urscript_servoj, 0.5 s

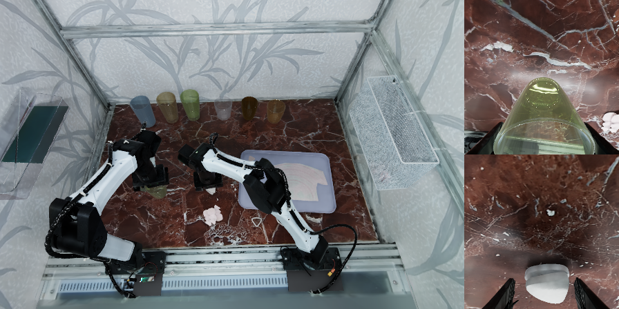R joints 53 135 112 -68 0 44, 276 53 26, -1 -2 -100, 15 -99 2, 58. L joints -14 85 66 -70 0 -27, 243 241 122, -1 0 -100, 22 -98 0, 72. Camera -132 -36 963, 51 0 -86, -2 -100 -1
servoj([0.9233, 2.3572, 1.9580, -1.1820, 0.0079, 0.7626]) # right
rq_move(99) # right
servoj([-0.2507, 1.4903, 1.1596, -1.2302, -0.0024, -0.4711]) # left
rq_move(61) # left

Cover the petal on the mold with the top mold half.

servoj([0.9200, 2.3311, 2.0338, -1.2820, 0.0025, 0.7586]) # right
rq_move(96) # right
rq_move(116) # left
